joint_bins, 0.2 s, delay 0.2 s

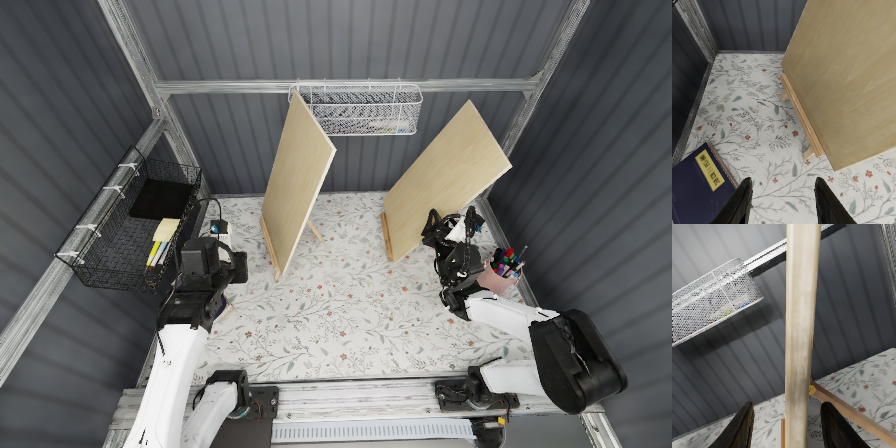R joints 16 75 27 56 22 23, 392 -246 264, 99 -8 10, -2 -89 -45, 47. L joints -1 48 51 -38 0 0, 287 304 253, 82 0 -57, 0 -100 0, 40. Camera -130 55 876, 64 -1 -77, -3 -100 -1

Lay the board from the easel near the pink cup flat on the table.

127 133 132 129 128 128 129 128 128 128 128 128 128 113
